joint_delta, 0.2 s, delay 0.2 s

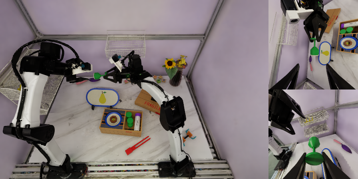R joints 27 120 111 -5 -61 1, 425 85 338, 2 99 -13, 97 -5 -24, 39. L joints -6 103 134 -82 29 81, 385 177 398, 51 -54 -67, -81 -5 -58, 64. Camera -125 -61 881, 63 -2 -77, -2 -100 0

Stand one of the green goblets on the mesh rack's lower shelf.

R500491501559473494490 L500500500500500500501
